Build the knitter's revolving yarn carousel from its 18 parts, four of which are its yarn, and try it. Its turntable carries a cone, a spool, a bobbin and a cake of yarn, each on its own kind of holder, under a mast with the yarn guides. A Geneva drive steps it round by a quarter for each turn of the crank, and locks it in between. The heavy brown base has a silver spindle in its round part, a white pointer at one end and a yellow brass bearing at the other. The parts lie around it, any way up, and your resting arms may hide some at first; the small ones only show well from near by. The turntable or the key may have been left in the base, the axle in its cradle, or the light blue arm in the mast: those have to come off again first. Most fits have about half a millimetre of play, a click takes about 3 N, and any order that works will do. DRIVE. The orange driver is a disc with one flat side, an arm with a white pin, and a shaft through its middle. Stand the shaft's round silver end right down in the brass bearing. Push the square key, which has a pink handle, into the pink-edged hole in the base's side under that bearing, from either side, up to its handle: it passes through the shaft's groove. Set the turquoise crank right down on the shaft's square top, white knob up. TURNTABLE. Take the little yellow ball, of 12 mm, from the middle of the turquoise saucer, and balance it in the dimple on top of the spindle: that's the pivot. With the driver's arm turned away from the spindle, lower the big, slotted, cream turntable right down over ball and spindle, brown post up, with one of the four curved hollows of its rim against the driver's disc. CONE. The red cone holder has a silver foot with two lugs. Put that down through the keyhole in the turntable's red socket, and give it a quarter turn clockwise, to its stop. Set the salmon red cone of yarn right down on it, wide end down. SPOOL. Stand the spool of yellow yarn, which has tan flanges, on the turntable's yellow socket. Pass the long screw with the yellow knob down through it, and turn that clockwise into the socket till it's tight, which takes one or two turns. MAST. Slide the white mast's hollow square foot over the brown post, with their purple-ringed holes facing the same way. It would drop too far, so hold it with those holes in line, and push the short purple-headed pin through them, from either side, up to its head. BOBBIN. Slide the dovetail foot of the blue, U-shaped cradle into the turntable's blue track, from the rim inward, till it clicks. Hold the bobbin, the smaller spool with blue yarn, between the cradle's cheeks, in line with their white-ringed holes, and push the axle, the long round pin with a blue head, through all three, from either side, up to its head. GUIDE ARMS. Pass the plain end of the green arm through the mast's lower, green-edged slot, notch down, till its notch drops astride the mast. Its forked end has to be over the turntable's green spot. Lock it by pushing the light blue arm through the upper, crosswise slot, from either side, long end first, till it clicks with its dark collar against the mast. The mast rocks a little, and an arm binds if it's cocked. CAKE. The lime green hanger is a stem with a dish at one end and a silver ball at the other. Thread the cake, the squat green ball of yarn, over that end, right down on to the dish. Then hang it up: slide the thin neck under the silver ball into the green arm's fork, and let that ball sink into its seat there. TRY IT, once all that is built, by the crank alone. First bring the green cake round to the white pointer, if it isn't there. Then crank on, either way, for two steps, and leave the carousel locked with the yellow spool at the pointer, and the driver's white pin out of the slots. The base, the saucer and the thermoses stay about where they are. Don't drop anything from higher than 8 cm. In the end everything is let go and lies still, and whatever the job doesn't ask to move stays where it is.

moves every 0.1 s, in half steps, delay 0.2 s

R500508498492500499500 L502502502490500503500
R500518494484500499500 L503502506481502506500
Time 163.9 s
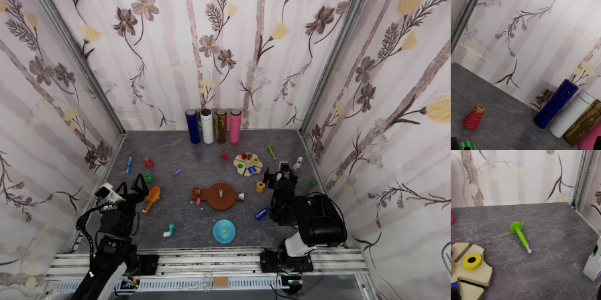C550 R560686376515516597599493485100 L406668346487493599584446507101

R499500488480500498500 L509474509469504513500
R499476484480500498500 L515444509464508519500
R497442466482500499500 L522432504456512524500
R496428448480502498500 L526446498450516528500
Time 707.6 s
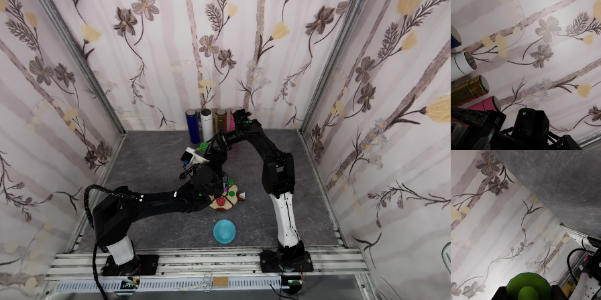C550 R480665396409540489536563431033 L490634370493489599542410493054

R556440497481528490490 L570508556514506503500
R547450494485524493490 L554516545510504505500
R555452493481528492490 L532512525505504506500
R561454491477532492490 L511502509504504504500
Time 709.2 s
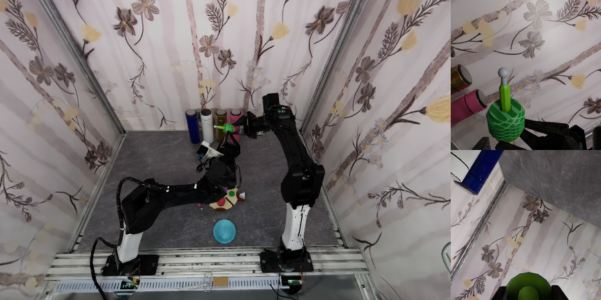C550 R507642398416549523504548412033 L501636379496482598543411485054

R520498482488510499490
R518498481488508499490
R514500481490506499490
R509502483490504501490
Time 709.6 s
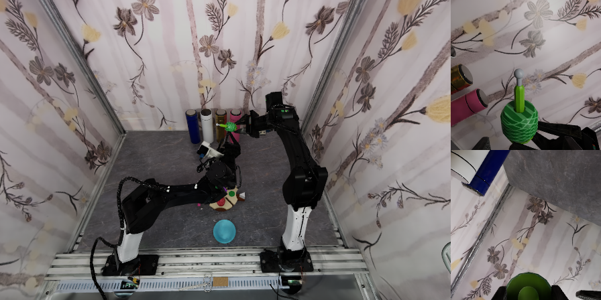C550 R509640397418550526501547412033 L501637379496482598544411486054

R507502483492502501490
R507504483492502501490
R505504482492502501490
R505504482492502501490
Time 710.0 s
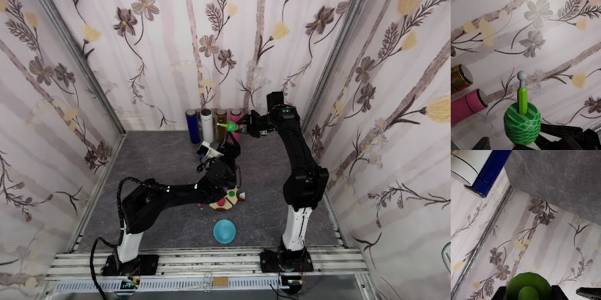C550 R510640397418550527499546411033 L501637379496482598544411486054

R503500486
R503500490
R500502494
R500504498
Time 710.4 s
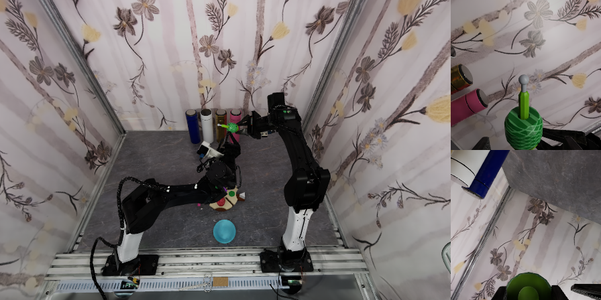C550 R511640396418551527498545411033 L501637379496482598544411486054

hold
hold
hold
hold
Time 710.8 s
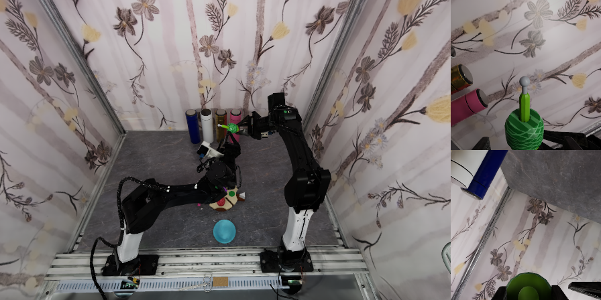C550 R511640395418551526498543410033 L501637379496482598544411486054

L497498518498502504474
L493496534498502506474
L493494534498502506485
L497484534
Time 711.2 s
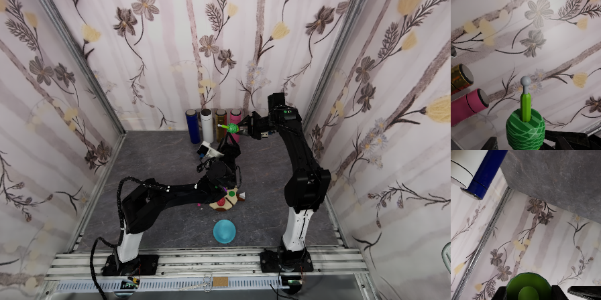C550 R511640395418551526498543410033 L501638380496483598545412486037

L506478529
L508476527502504496500
L508484527
L508494525
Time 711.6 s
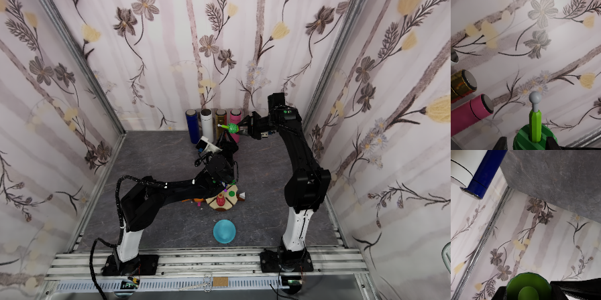C550 R511640395418551526498543410033 L500637385496484599547413488029

L508500521
L508498519
L508494521
L506492521502502496500
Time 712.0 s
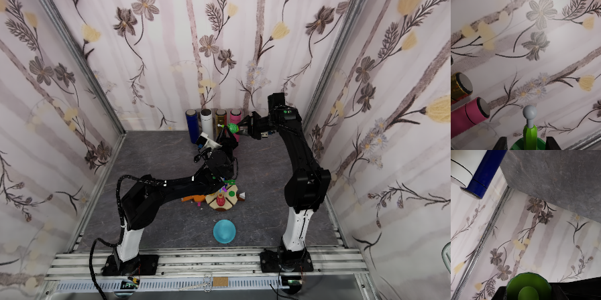C550 R511640395418551526498543410033 L499635388496484599547413488029

L507494517
L507498511
L507498507
L507496507
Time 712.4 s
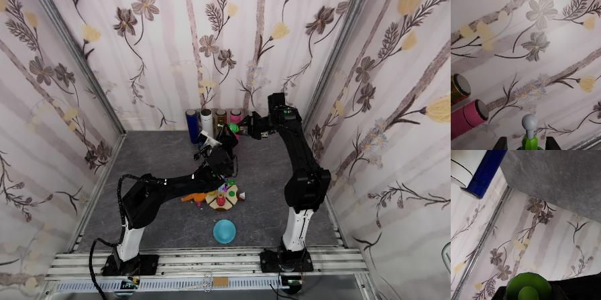C550 R511640395418551526498543410033 L499635390496484599547412487029

L506494504
L504496504
hold
hold
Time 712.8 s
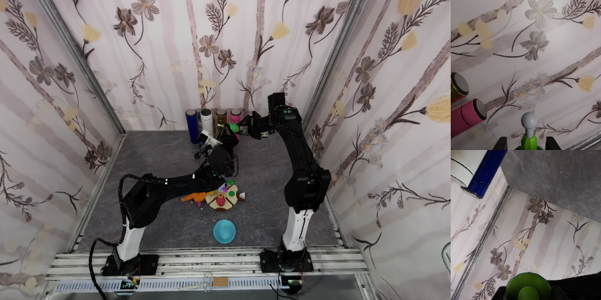C550 R511640395418551526498544410033 L500635390496483599546412487029

hold
hold
hold
hold
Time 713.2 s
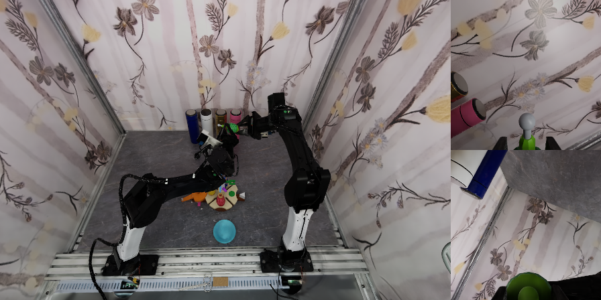C550 R511640395418551526498543410033 L500635391497483599546412486029

L500500500500500500471
L500500500500500500471
L500500500500500500489
L500500500500500500491
L500500500500500500491
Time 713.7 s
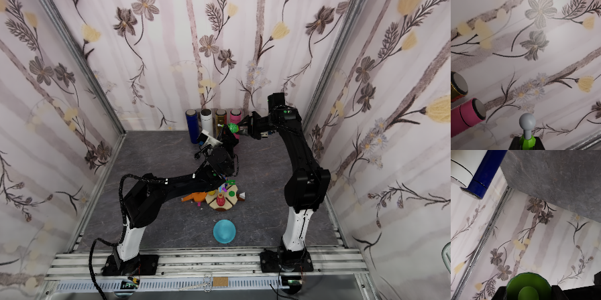C550 R511640395418551526498543410033 L500635391497483599545412486009

L500500500500500500491
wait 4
R500500500500500498514
R500500500500500498514
R500500500500500498513
R500504498
R500508498
